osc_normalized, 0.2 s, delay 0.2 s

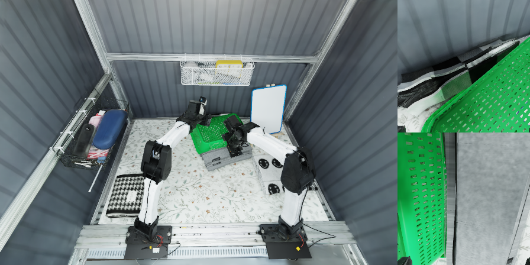R 396 -91 122, 32 11 -94, -88 -33 -34, 85. L 580 51 196, 78 -36 -52, -42 -91 -1, 90. Camera -131 90 864, 65 -1 -76, -1 -100 1

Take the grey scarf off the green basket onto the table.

[0.008, 0.003, -0.002, -0.002, 0.003, 0.000, -0.90, 0.005, -0.004, -0.002, 0.000, 0.000, 0.000, -1.00]
